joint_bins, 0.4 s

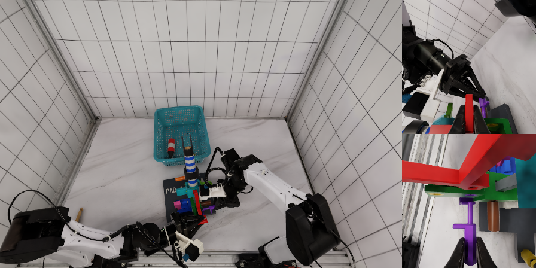R joints 26 83 58 -63 -31 -73, 178 -121 115, -22 47 -85, 97 19 -15, 13. L joints -83 79 18 54 -19 59, 105 -60 172, 44 -89 -12, -49 -13 -86, 8. Camera -123 -60 886, 65 0 -76, 0 -100 0

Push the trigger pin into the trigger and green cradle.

128 128 128 128 128 128 0 128 128 128 129 128 128 0
